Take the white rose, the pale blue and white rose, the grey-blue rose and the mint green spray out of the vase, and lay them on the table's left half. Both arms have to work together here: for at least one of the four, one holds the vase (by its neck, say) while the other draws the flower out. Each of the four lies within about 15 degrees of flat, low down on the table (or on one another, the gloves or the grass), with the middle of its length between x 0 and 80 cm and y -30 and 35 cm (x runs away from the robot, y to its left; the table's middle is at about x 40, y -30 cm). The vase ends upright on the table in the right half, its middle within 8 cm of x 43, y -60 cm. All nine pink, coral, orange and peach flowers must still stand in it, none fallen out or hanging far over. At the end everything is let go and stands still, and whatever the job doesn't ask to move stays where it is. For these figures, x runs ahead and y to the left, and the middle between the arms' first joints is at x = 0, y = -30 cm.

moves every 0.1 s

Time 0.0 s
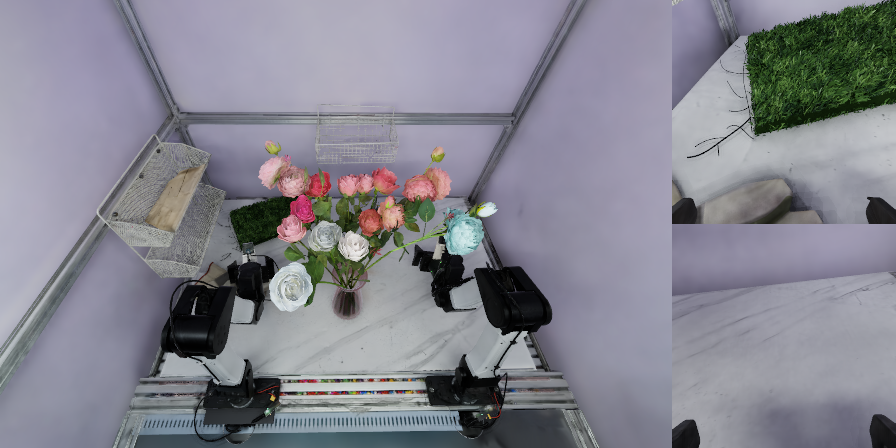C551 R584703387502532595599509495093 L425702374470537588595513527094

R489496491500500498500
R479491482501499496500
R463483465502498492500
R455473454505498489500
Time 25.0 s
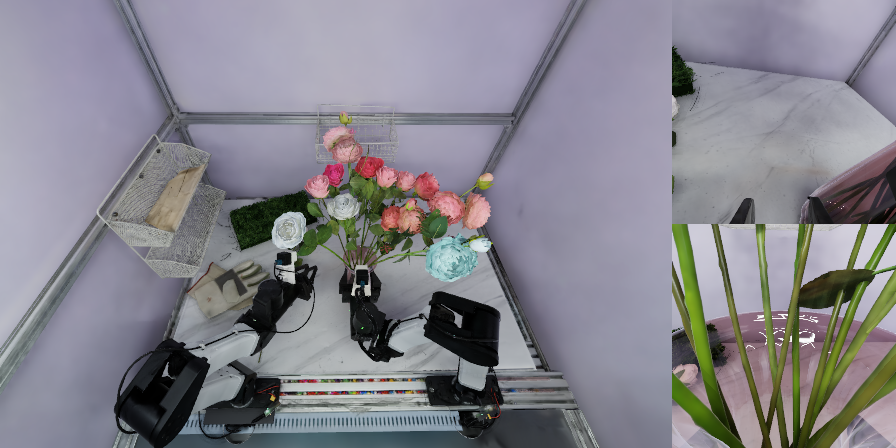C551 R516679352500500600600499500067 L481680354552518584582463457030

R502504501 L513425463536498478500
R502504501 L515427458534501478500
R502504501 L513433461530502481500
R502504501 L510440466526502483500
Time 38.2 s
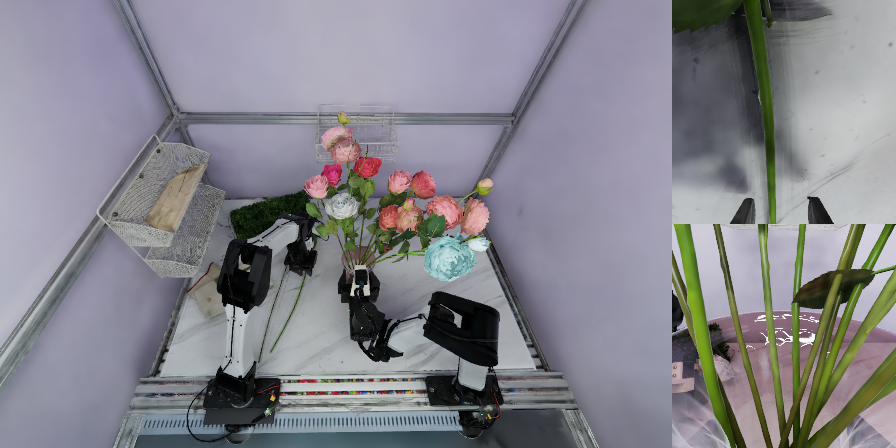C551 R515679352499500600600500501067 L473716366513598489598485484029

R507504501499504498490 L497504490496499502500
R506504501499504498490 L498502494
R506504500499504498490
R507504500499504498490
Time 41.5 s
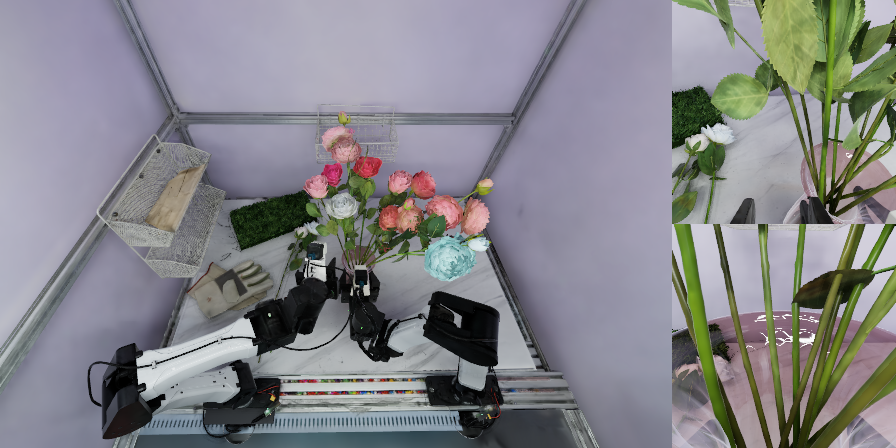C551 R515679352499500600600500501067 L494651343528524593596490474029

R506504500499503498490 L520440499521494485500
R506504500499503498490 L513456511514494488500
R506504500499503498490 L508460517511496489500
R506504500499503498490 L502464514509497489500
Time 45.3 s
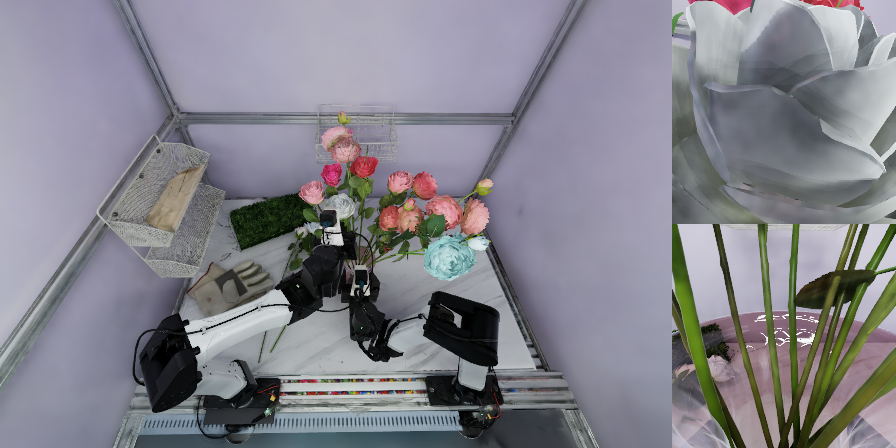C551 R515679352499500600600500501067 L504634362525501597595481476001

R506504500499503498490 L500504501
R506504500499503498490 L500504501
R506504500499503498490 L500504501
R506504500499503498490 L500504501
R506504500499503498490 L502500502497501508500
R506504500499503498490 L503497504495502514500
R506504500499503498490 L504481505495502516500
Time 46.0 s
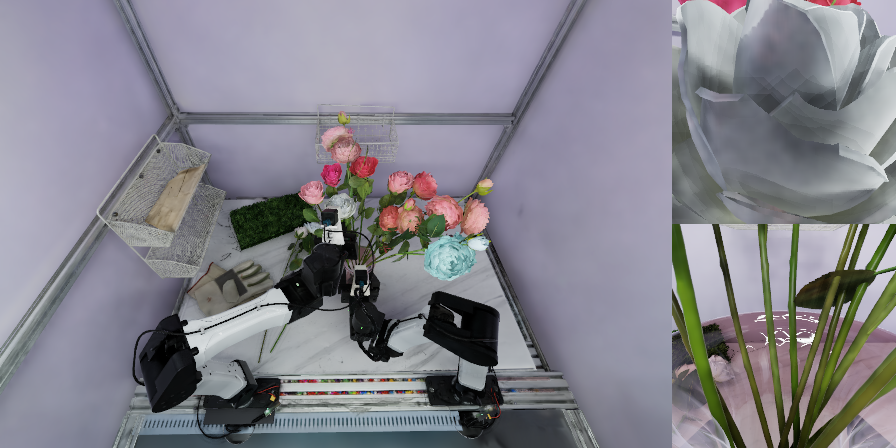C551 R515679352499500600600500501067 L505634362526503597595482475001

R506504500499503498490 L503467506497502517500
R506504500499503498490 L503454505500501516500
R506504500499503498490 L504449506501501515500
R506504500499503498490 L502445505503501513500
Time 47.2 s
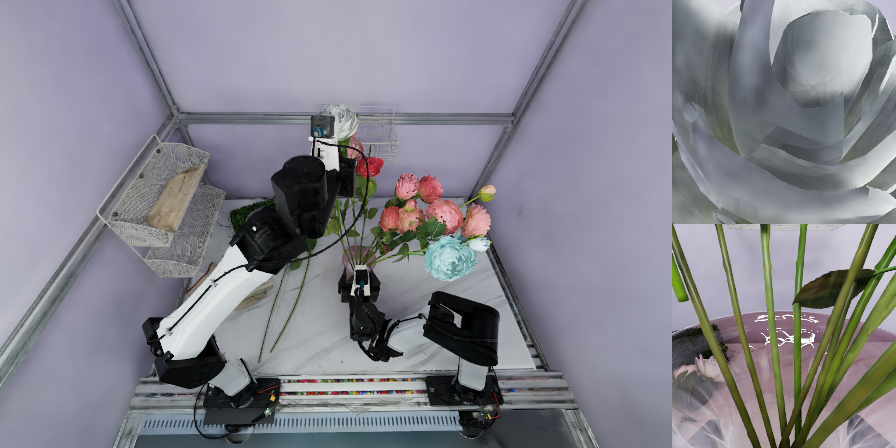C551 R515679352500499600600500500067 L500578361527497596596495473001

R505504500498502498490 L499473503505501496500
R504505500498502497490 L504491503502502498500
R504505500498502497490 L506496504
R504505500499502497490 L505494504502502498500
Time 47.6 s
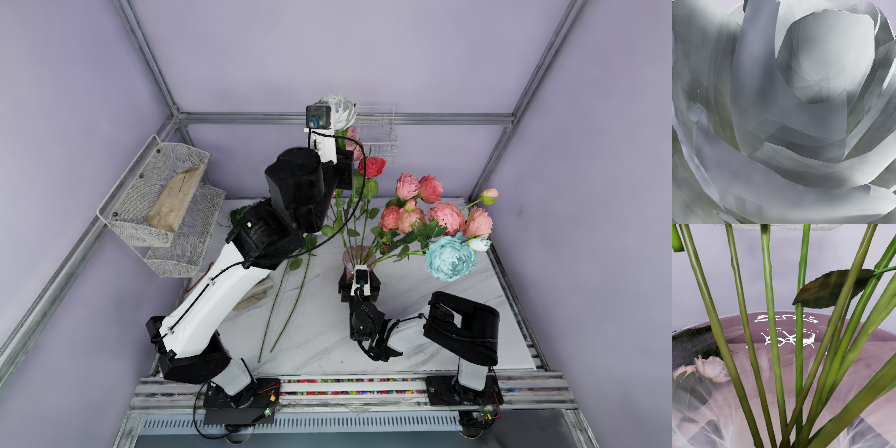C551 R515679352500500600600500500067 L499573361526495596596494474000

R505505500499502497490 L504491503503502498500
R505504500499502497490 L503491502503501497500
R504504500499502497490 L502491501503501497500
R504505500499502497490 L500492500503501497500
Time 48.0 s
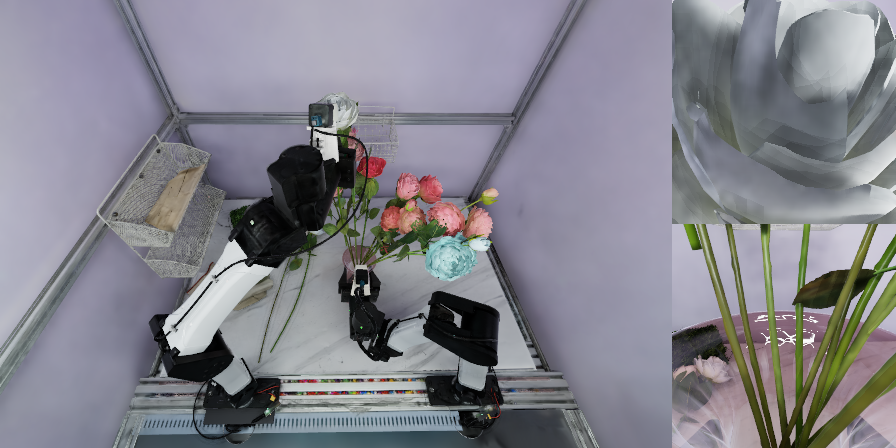C551 R515679352500500600600500500067 L500572362527494596596494473000

R504505500499502497490 L499493499502500498500
R504505500499502497490 L499495499
R504505500499502497490 L499498499
R504505500499502497490
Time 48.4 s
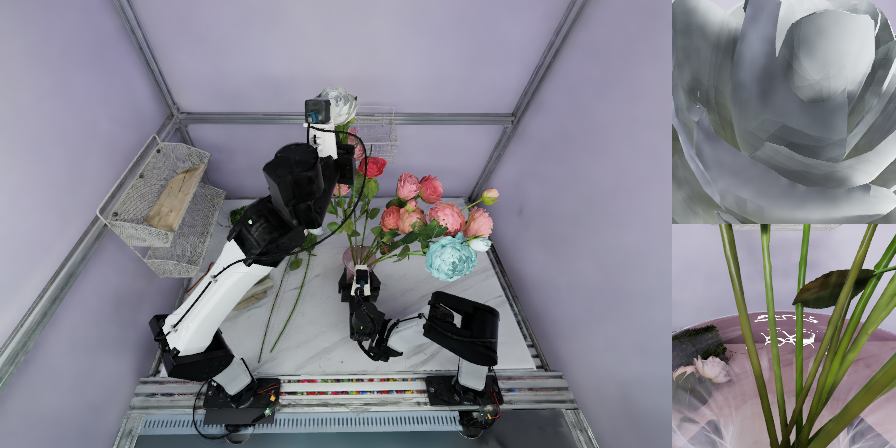C551 R515679352500499600600501500067 L500570362527491596596492472000

R504505500498502497490 L501503501
R504505500498502497490 L501504501
R504505500498502497490 L500504501
R504505499499501497490 L500503501
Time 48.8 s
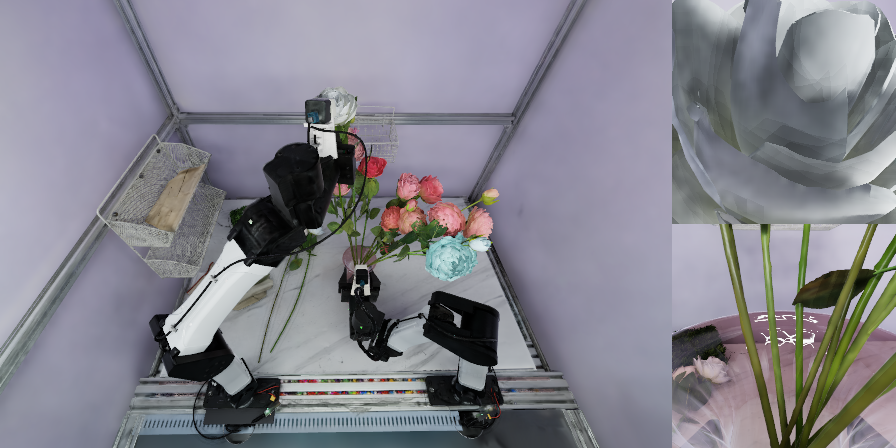C551 R515679353501500600600501499067 L500570362527491596596492472000

R504505499499501497490 L500503501
R504505499499501497490 L500503501
R504505499499501497490 L500503501
R504505499499501497490 L501503500
R504505499499501497490 L489505496500498506500
R504505499499501497490 L476506493501495511500
R504505499499501497490 L455514488499492519500
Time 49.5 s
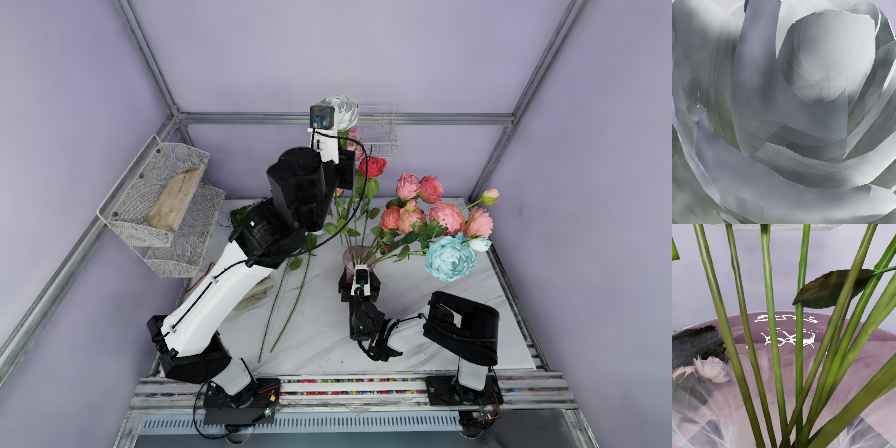C551 R515679353501500600600501499067 L499574362526495596597500474000

R504505499499501497490 L435515482499490524500
R504505499499501497490 L430529486491492525500
R504505499499501497490 L436545492484494524500
R504505499499501497490 L455564503474498517500
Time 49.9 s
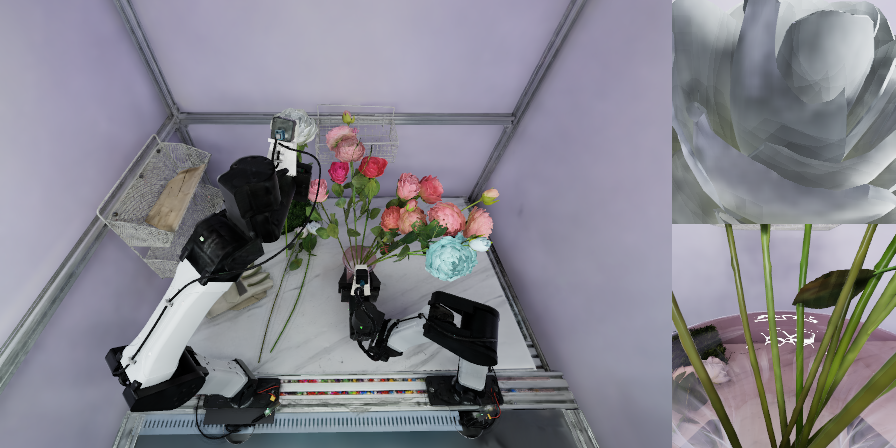C551 R516679353501500600600501499067 L478578359515503599597517485000

R504505499499501497490 L474583510465502513500
R504505499499501497490 L484591514461505507500
R504505499499501497490 L486592513459505502500
R504505499499501497490 L485589512460505496500
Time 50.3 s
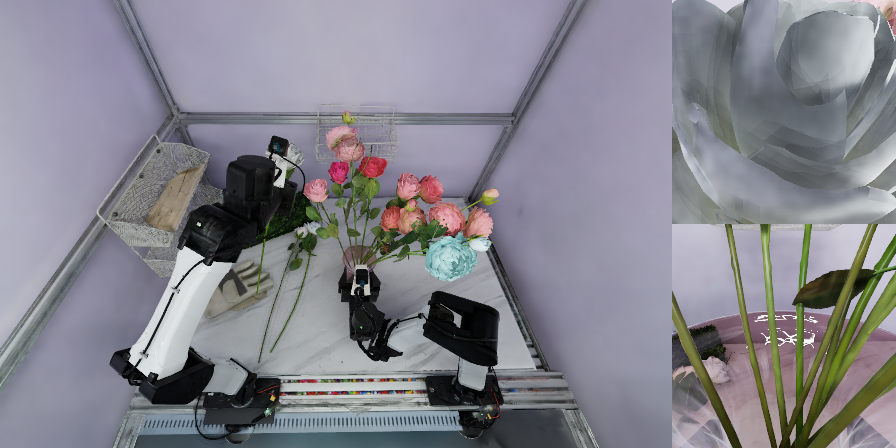C551 R516679353501500600600501499067 L466606366510542590595522479000

R504505499499501497490 L485586510461505493500
R504505499499501497490 L485585512463506490500
R504505499499501497490 L486586513464507488500
R504505499499501497490 L490587514466506486500
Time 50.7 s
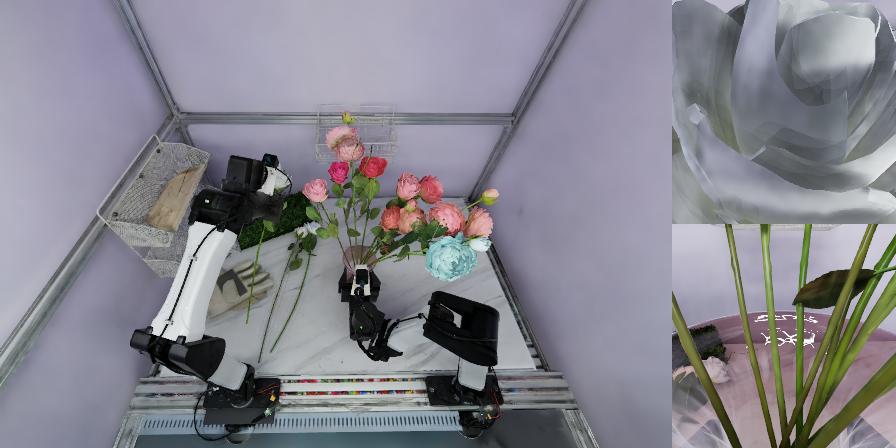C551 R516679353501500600600501499067 L456633373513572569597507475000

R504505499499501497490 L493584514468506485500
R504505499499501497490 L500583513471504486500
R504505499499501497490 L504581513474501489500
R504505499499501497490 L511581511477499494500
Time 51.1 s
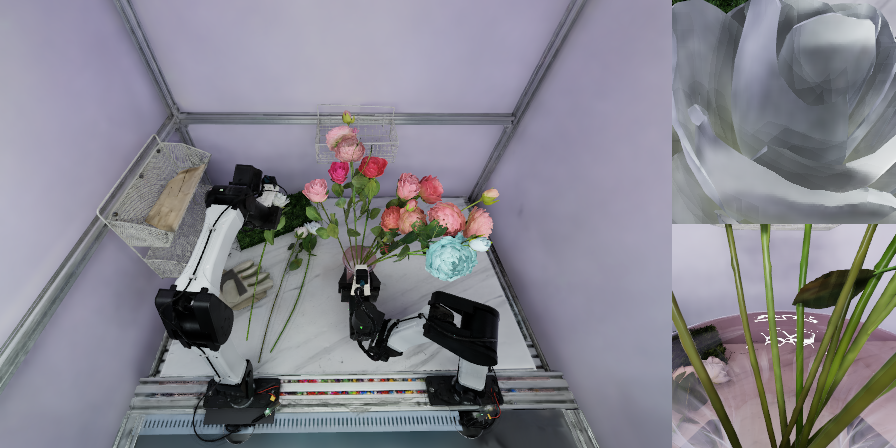C551 R516679353501500600600501499067 L453658378520587545596490475000

R504505499499501497490 L514579513479497499500
R504505499499501497490 L518578512482496504500
R504505499499501497490 L521579510484495508500
R504505499499501497490 L519577504487495511500
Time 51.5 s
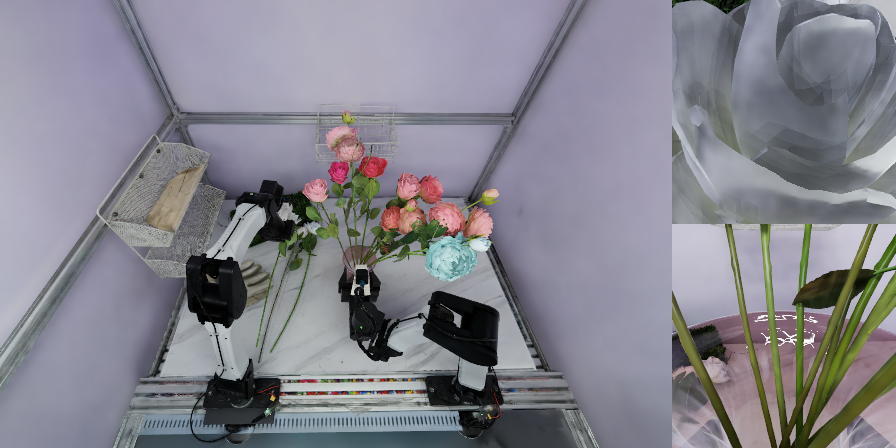C551 R516679353501500600600501499067 L458685382517595525597488479000

R504505499499501497490 L514574501489494512500
R504505499499501497490 L507561499492494511500
R504505499499501497490 L503550499495495509500
R504505499499501497490 L500536499497496506500
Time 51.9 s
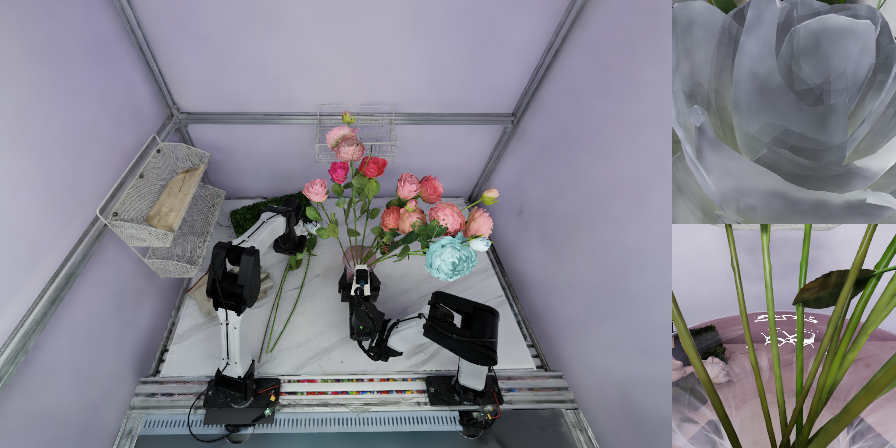C551 R516679353501500600600501499067 L463706381507599514598496481000

R504505499499501497490 L500528499498496504500
R504505499499501497490 L500518499499497503500
R504505499499501497490 L500512497499497502500
R504505499499501497490 L500506495498498502530
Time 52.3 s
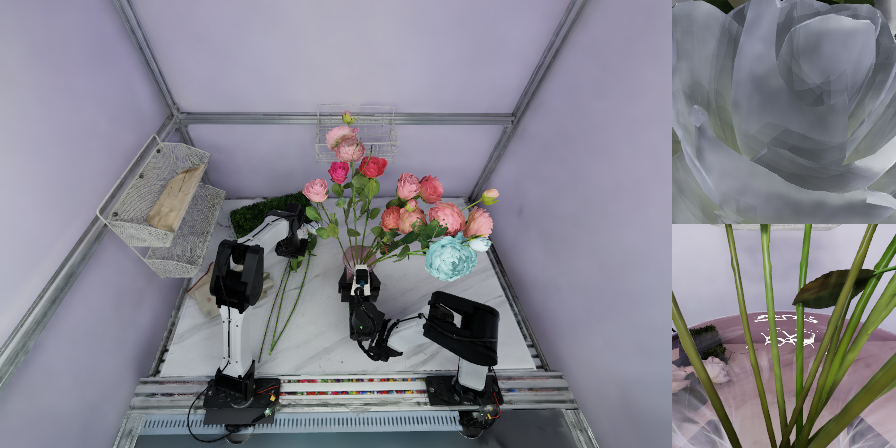C551 R516679353501500600600501499067 L463712382504599515599499483005

R504505499499501497490 L499503495498498501530
R504505499499501497490 L499502494497498501520
R504505499499501497490 L499503494497498501500
R504505499499501497490 L499502494497498501500
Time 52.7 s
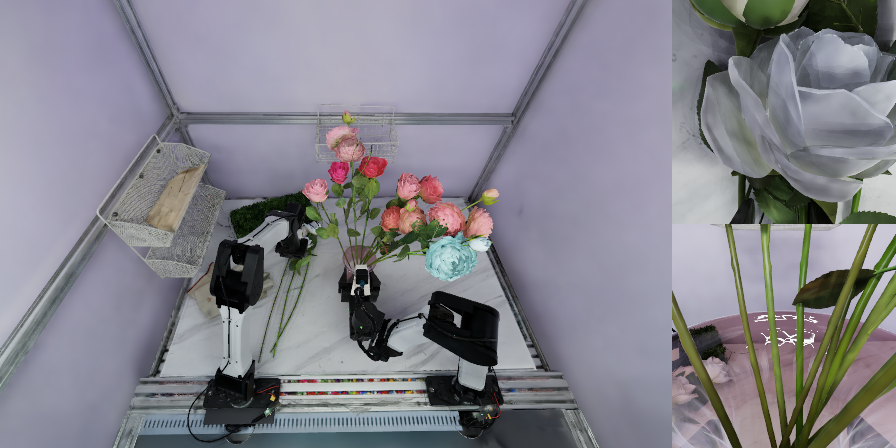C551 R516679353501500600600501499067 L463712383503599515599499483029

R504505499499501497490 L499503494497498501500
R504505499499501497490 L499502494497498501500
R504505499499501497490 L499502494497499501500
R504505499499501497490 L500502494
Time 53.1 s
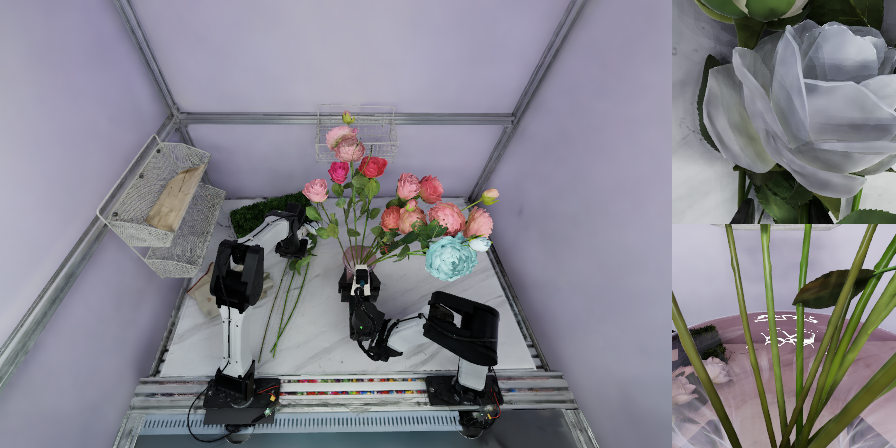C551 R516679353501500600600501499067 L462713382503599514599499484029

R504505499499501497490 L500502496
R504505499499501497490 L500502498
R504505499499501497490
R504505499499501497490
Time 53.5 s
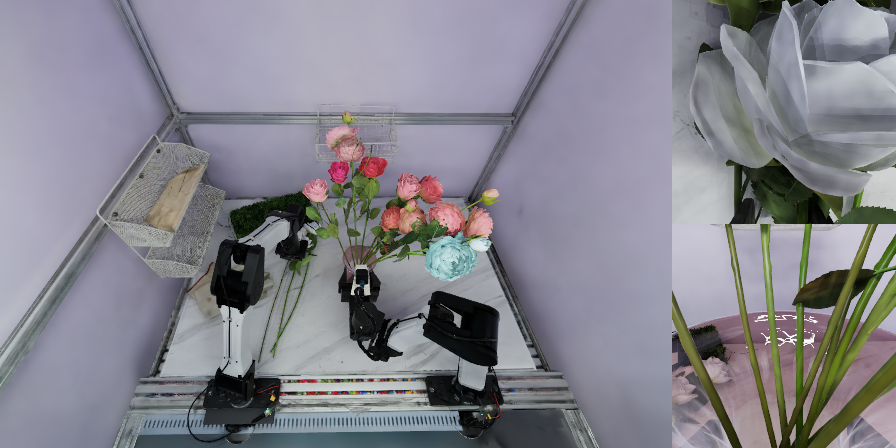C551 R516679353501500600600501499067 L463713381502599512599500484029

R504505499499501497490
R504505499499501497490
R504505499499501497490
R504505499499501497490
R504505499499501497490
R504505499499501497490
R504505499499501497490
R504505499499501497490
R504505499499501497490 L500485500502500500500
R504505499499501497490 L500472498504501499500
R504505499499501497490 L501449493512502498500
R504505499499501497490 L502429488520503496500
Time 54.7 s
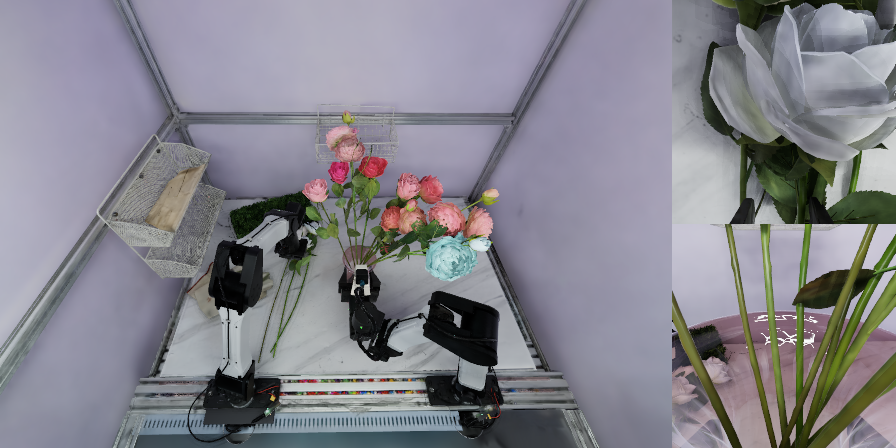C551 R516679353501500600600501499067 L462708380503599515599500484030

R504505499499501497490 L502421483528505494500
R504505499499501497490 L504427483533506493500
R504505499499501497490 L506442484534507494496
R504505499499501497490 L509451486535507496500
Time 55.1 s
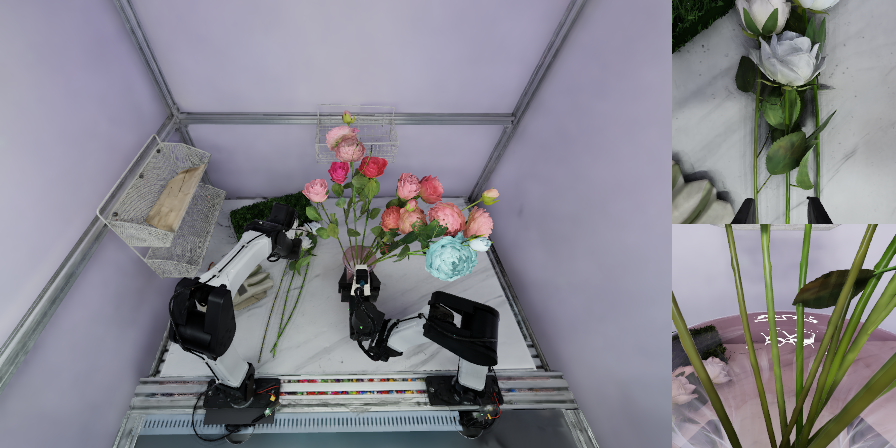C551 R516679353501500600600501499067 L462688372509592539598499480029

R504505499499501497490 L516451487537508497500
R504505499499501497490 L520446487539507497500
R504505499499501497490 L525440486541506497500
R504505499499501497490 L527436484541504497500
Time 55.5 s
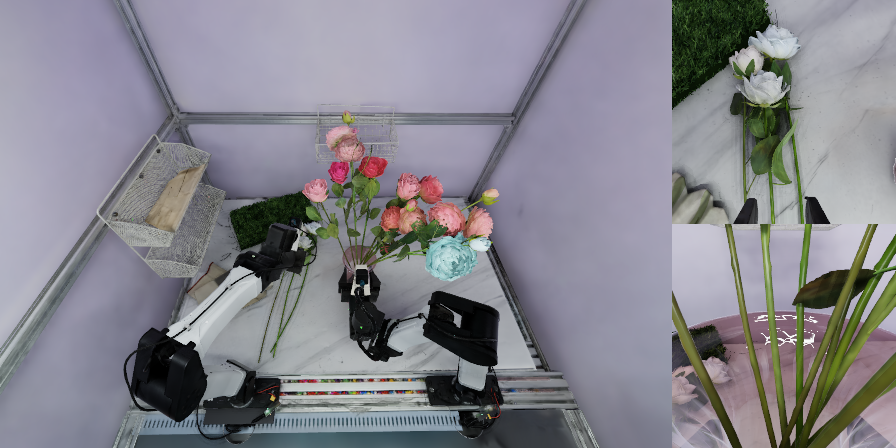C551 R516679353501500600600501499067 L470675362517572568595506470026

R504505499499501497490 L530433481541503495500
R504505499499501497490 L530431479540502494500
R504505499499501497490 L531428478539503493500
R504505499499501497490 L532426477538504493500
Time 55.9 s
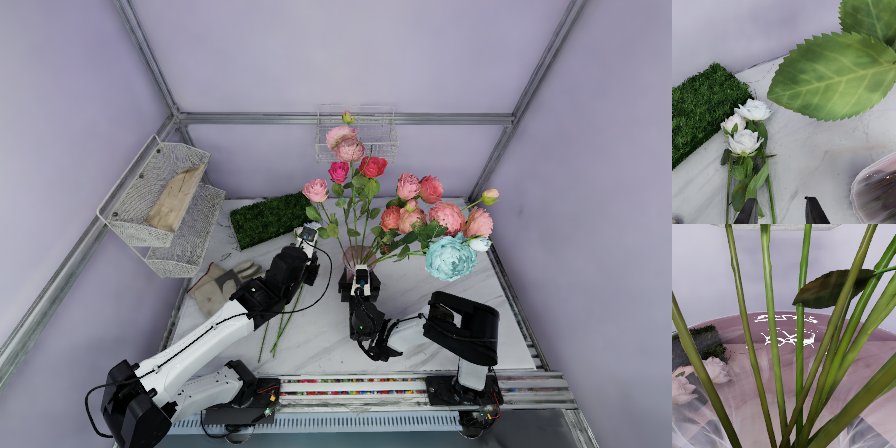C551 R516679353501500600600501499067 L483658353527543586592515464026

R504505499499501497490 L535426476537505494500
R504505499499501497490 L537426475535505495500
R504505499499501497490 L541430472533505498500
R504505499499501497490 L542434469531505499500
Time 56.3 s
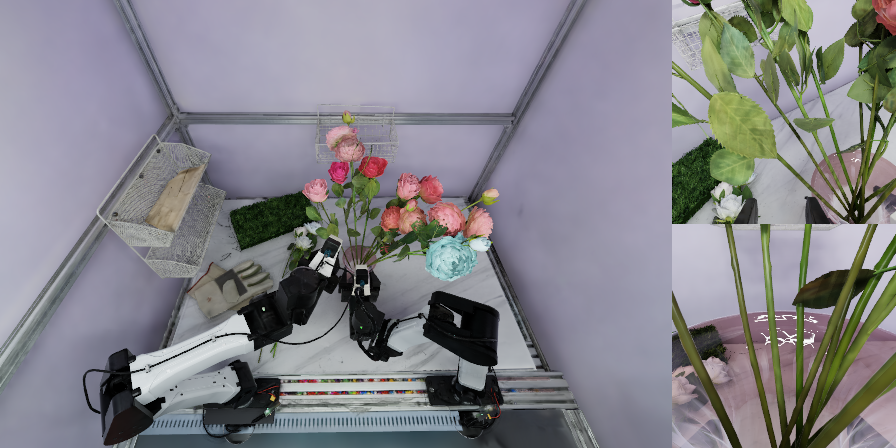C551 R516679353501500600600501499067 L499641343539516591587527458026

R504505499499501497490 L547448465527505503500
R504505499499501497490 L549457462523505505500
R504505499499501497490 L547477464518504508500
R504505499499501497490 L543495469514504510500
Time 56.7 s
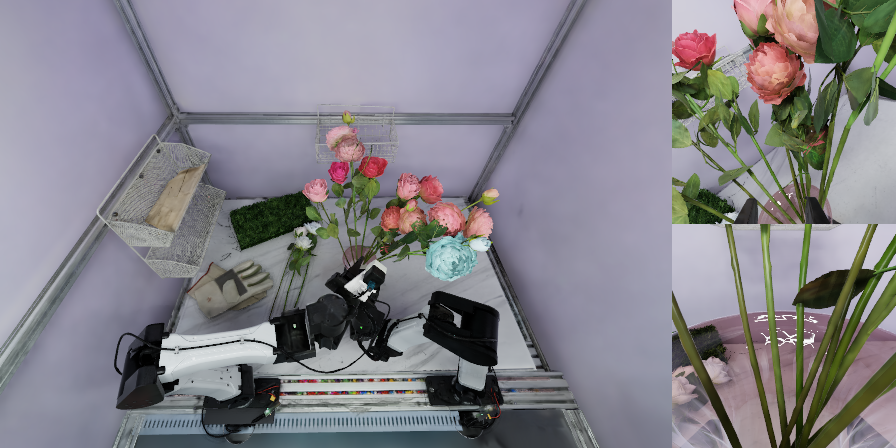C551 R516679353501500600600501499067 L517635331548504588578543455026

R504505499499501497490 L534503481510502509500
R504505499499501497490 L529503490508501507500
R504505499499501497490 L521494501506500502500
R504505499499501497490 L516487508505500498500
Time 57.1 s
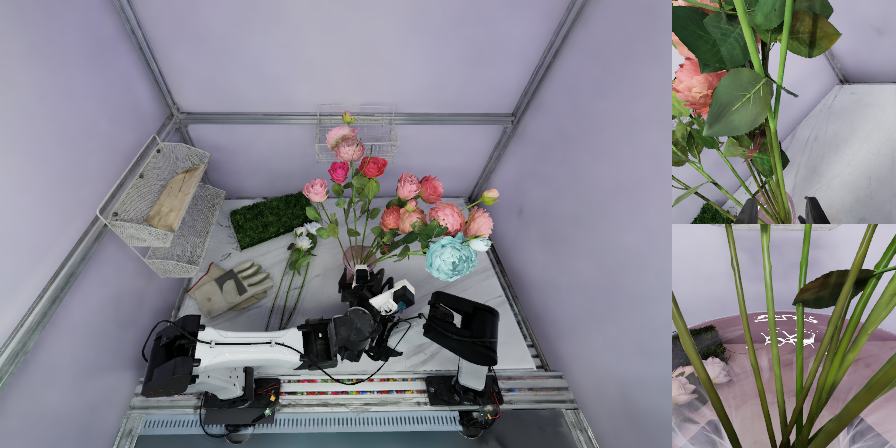C551 R516679353501500600600501499067 L529642326550506586569558457026

R504505499498501497490 L508487507503501496500
R504505499499501497490 L504487504502501495500
R504505499499501497490 L500487502502501495500
R504505499498501497490 L501487500502502495500
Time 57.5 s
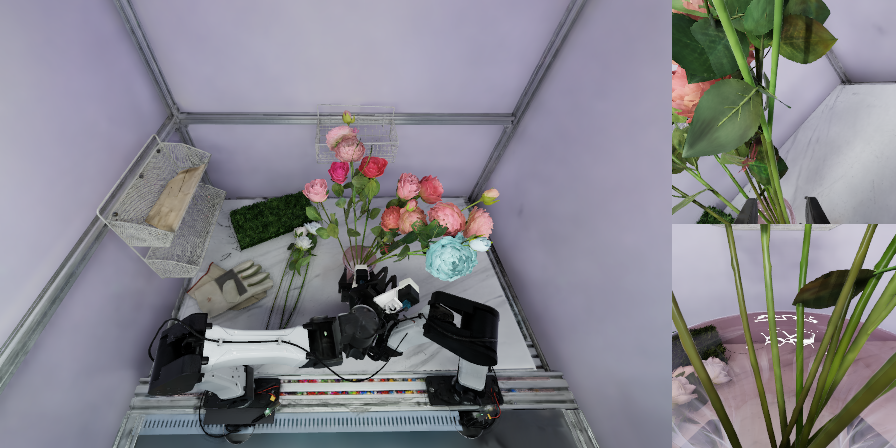C551 R516679353501500600600501499067 L531642328549505587568560458026

R504505499498501497490 L501487500502502495500
R504505499499501497490 L500487500501502494500
R504505499499501497490 L500488500501501495500
R504505499499501497490 L499490500501501496500
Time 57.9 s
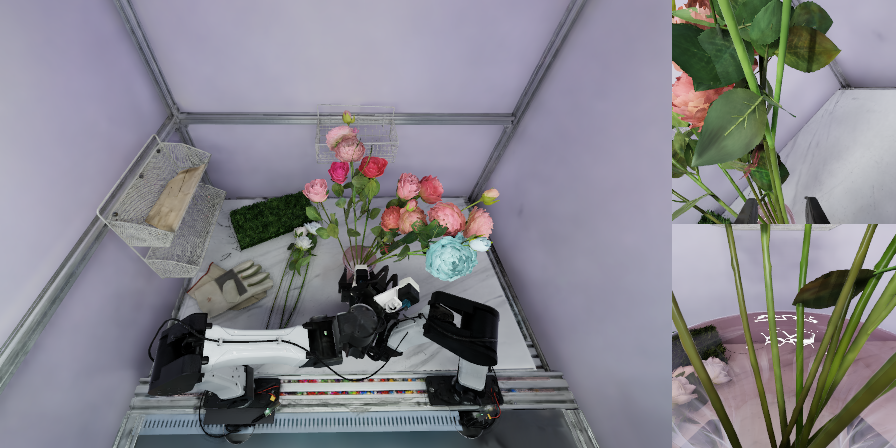C551 R516679353501500600600501499067 L532641328550504586569559458026

R504505499498501497490 L499492500501500497500
R504505499498501497490 L499495500
R504505499499501497490 L498497500
R504505499499501497490 L498498500
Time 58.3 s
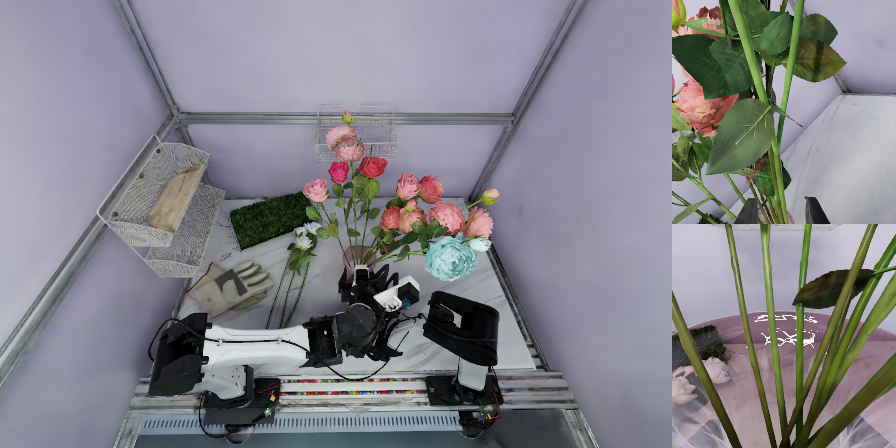C551 R516679353501500600600501499067 L532639328551502586570558458026

R504505500498501497490 L498499500
R504505499498501497490 L498499500
R504505499499501497490
R504505499498501497490
R504505499498501497490
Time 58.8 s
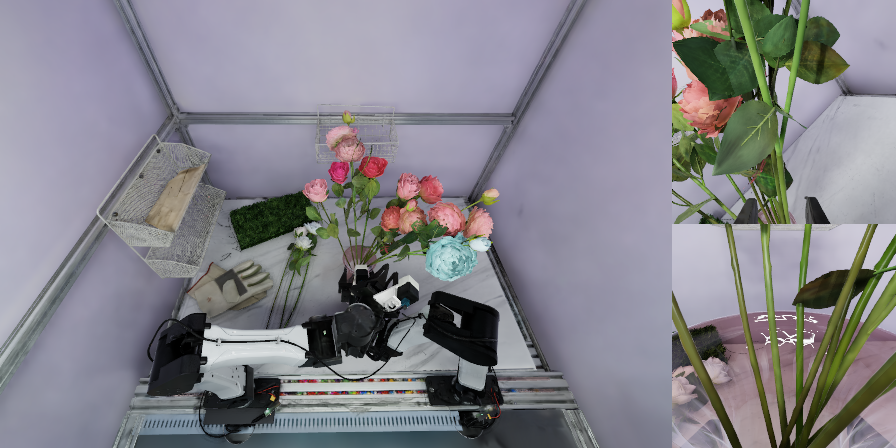C551 R516679353501500600600501499067 L532639328551501586570557458026

R504505499498501497490
R504505499499501497490
R504505499498501497490
R504505499498501497490 L506500507499502500500
R504505499499501497490 L511498515499503499500
R504505499499501497490 L515498523499503499500
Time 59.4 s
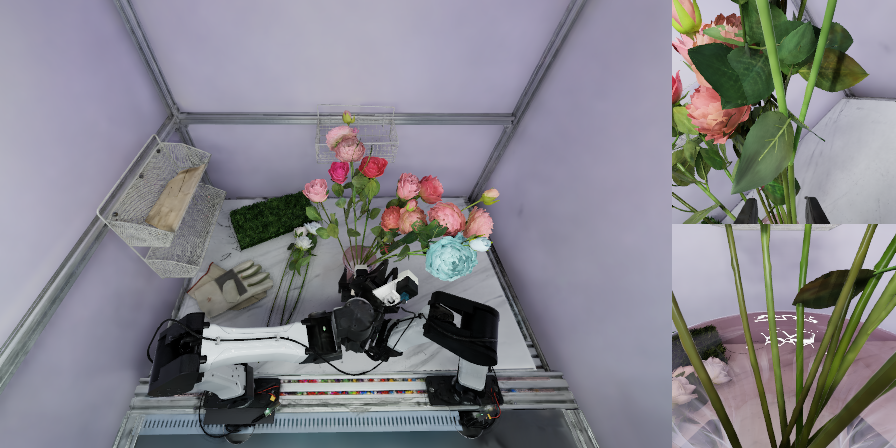C551 R516679353501500600600501499067 L531636331550500586572556459026

R504505499499501497490 L519503524499503501500
R504505499498501497490 L522510522498503502500
R504505499498501497490 L521511520498503502500
R504505499499501497490 L519511519498502502500
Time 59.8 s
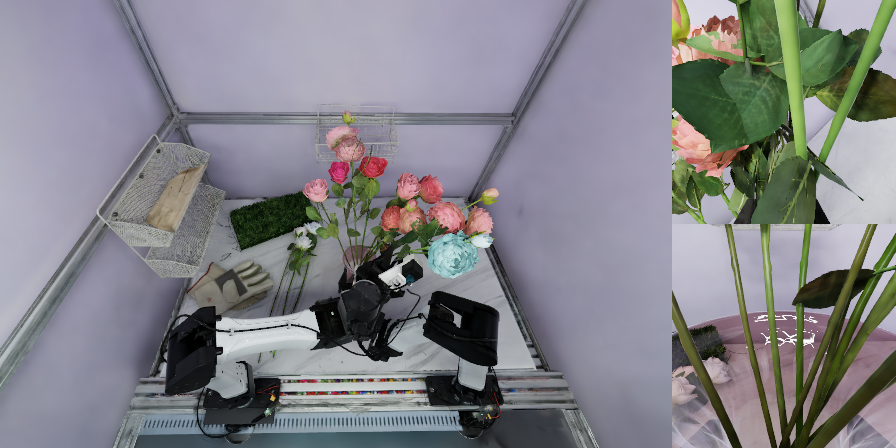C551 R516678353501500600600501499067 L536635339550500586572556458026

R504505499499501497490 L516511518498501502500
R504505499498501497490 L512512512
R504505499498501497490 L509512507
R504505499499501497490 L506512499498501502474
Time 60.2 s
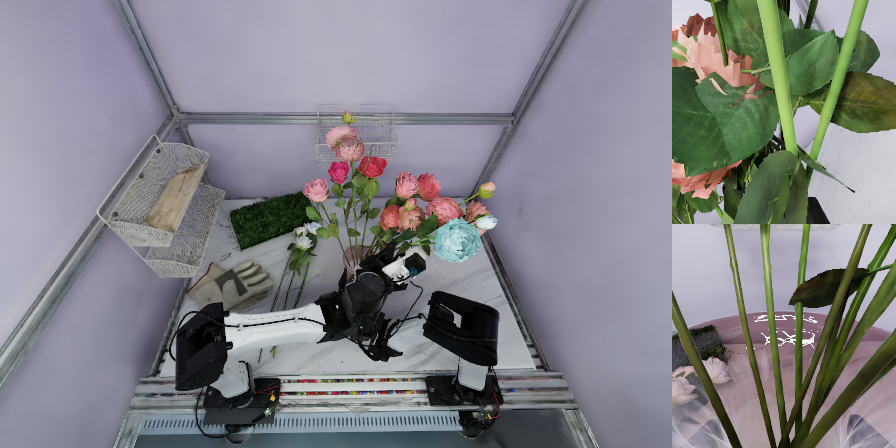C551 R516678353501500600600501499067 L537635342550500586572556458018

R504505499499501497490 L504512496498501502474
R504505499498501497490 L503511496498500502491
R504505499498501497490 L502511498
R504505499498501497490 L502511498
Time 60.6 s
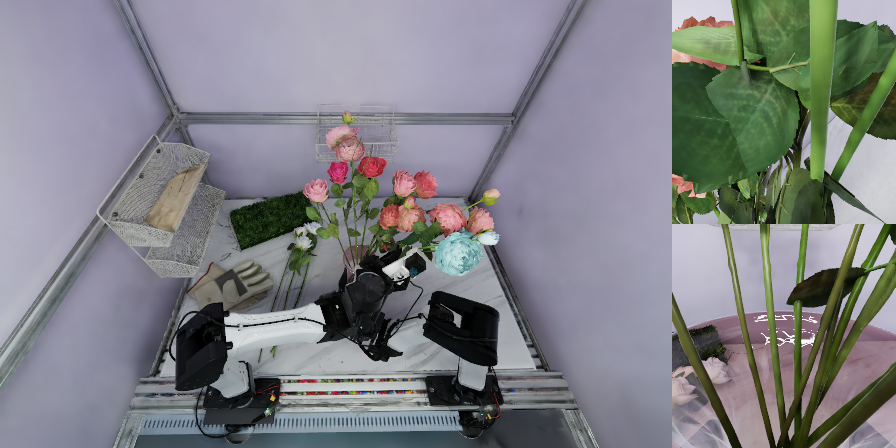C551 R516678353501499600600501499067 L537635342550500586572556458000

R504505499498501497490 L502511498
R504505499499501497490 L502511498
R504505499498501497490 L502511499
R504505499498501497490 L502510499
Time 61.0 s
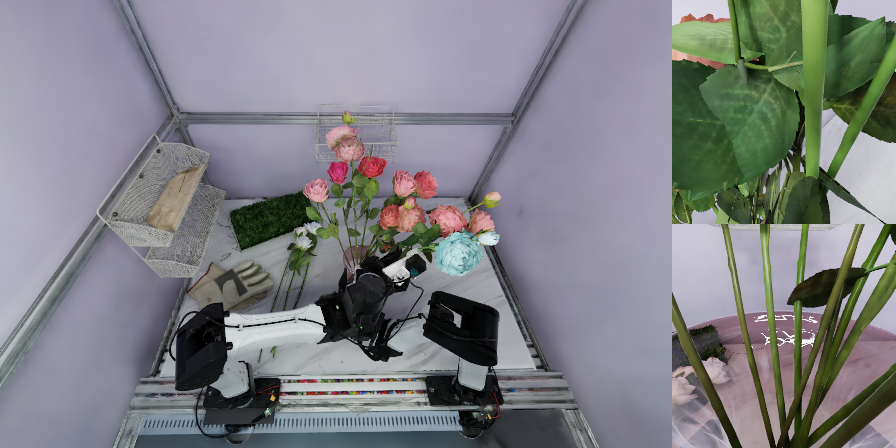C551 R516678353501499600600501499067 L538636342550500586572556458000

R504505499499501497490 L502510500
R504505499498501497490 L502509500
R504505499498501497490 L502508500
R504505499498501497490 L501505501
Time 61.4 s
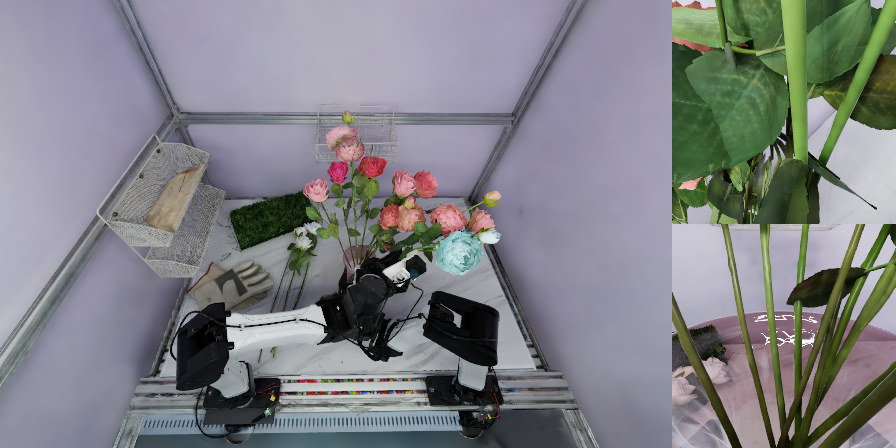C551 R516678353501499600600501499067 L538637342550502587571556458000

R504505499499501497490 L501503500
R503505499498501497490 L501502500
R503505499498501497490
R504505499498501497490
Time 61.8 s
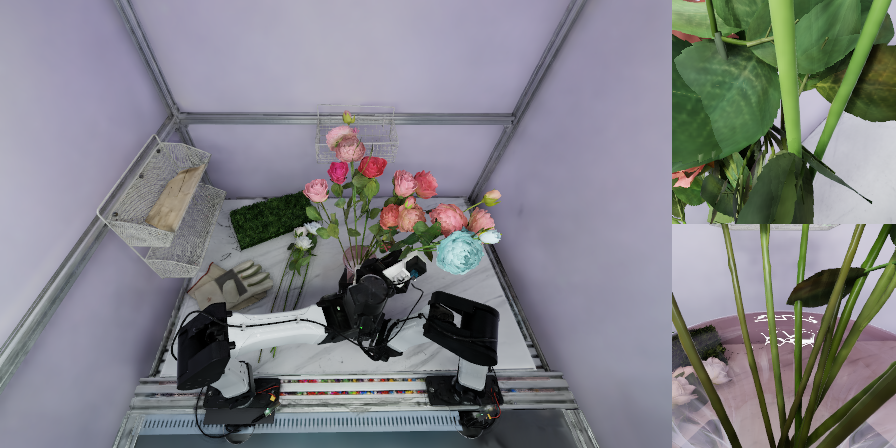C551 R516678353501499600600501499067 L538638342550502587571556458000

R504505499499501497490
R503505499498501497490 L495500494
R503505499498501497490 L489500488500498500500
R503505499498501497490 L484499480500498500514
R503505499498501496490 L481492474501499498513
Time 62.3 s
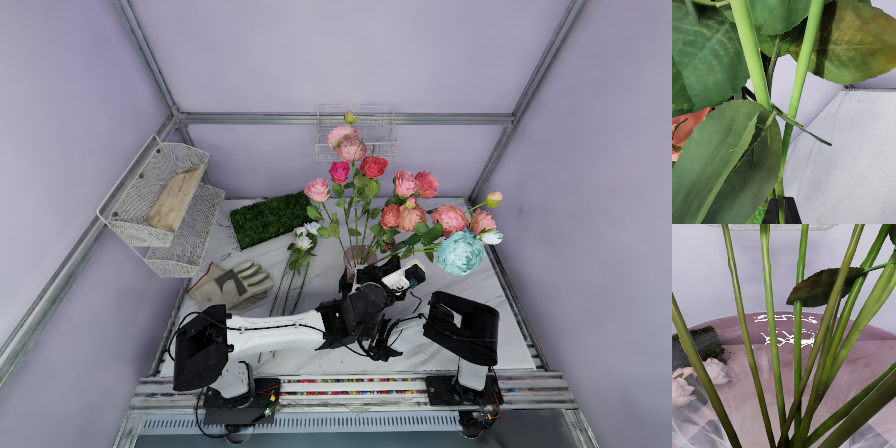C551 R516678353501499600600502499067 L537642338550505586569559457008

R503505499498501496490 L479485473501500496527
R502505499498500496490 L479482475501500495517
R503505499498500496490 L484484484501499496509
R503505499498500496490 L489488493501498497500
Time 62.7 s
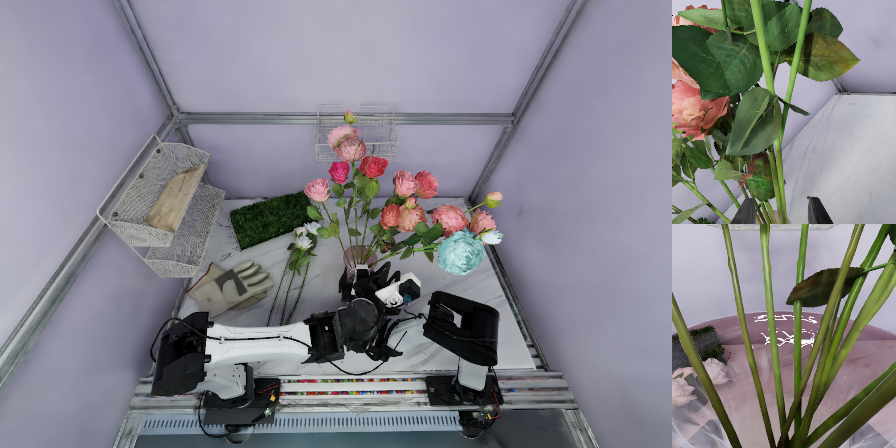C551 R516678353501500600600502499067 L533640330552503585569557456029

R503505499498501496490 L492492500501498498500
R503505499498501496490 L493493501
R503505499498500496490 L493492501
R503505499498501496490 L494490501501498497500
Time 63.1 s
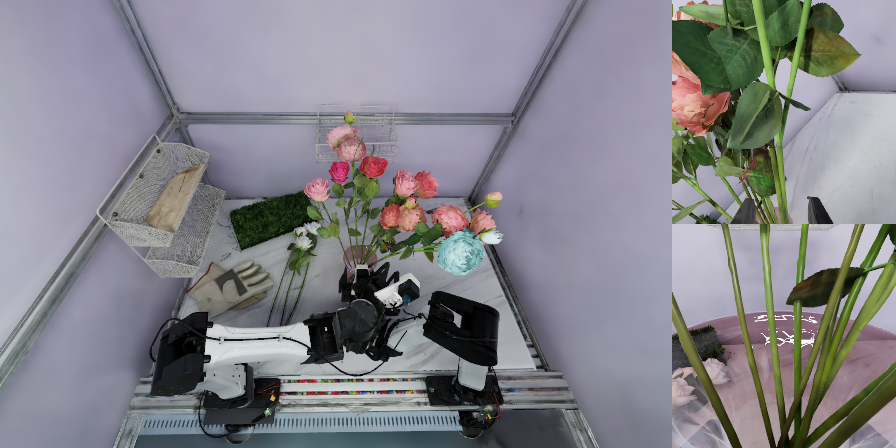C551 R516678353501500600600502499067 L532640330552503586569558456029

R503505499498500496490 L494490501501498497500
R503505499498500496490 L495492501
R503505499498501496490 L497494500
R502505499499500496490 L499496500
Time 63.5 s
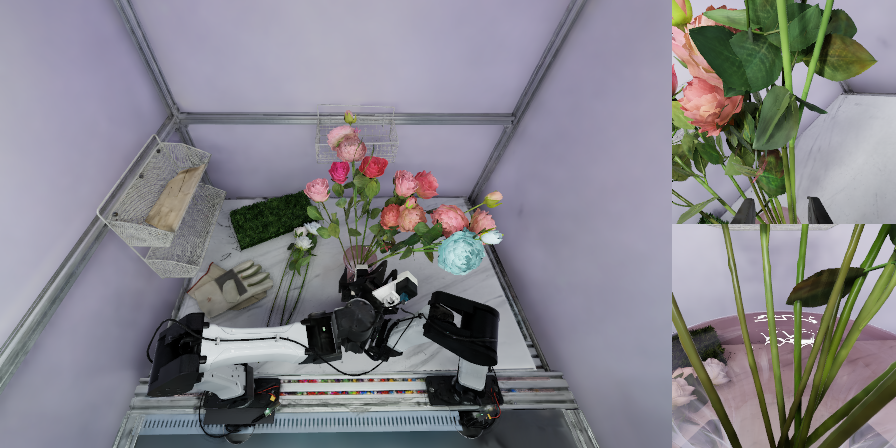C551 R516678353501500600600502499067 L531638330550502586571557458029

R503505499498500496490 L500498500
R503505499498501496490
R503505499498501496490
R503505499498500496490
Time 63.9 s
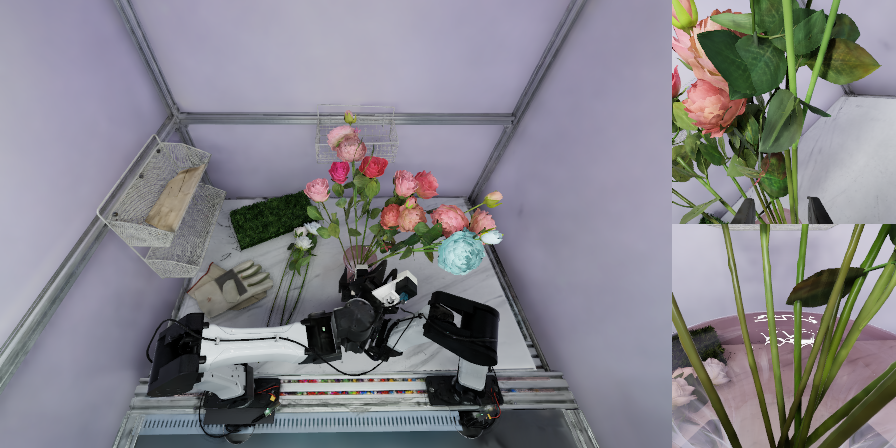C551 R516678353501500600600502499067 L531638330550501587571556458029

R503505499499500496490
R503505499498501496490
R503505499498500496490 L510487499505506496500
R503505499498500496490 L519474498510510491500
R503505499499501496490 L527480501510512494500
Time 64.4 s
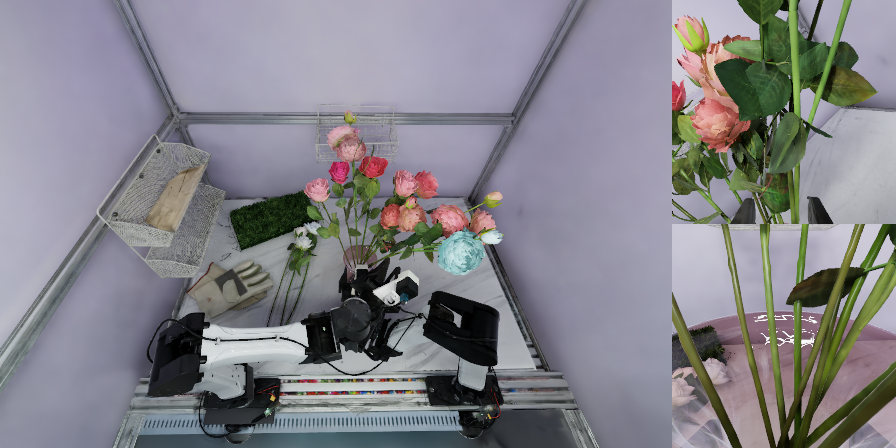C551 R516678353501500600600502499067 L532635329553497585572555458029

R502505499499500496490 L533493504509512499500
R503505499498500496490 L530499511506509501500
R503505499498501496490 L526495515504506500500
R503505499499501496490 L521489517502504498500
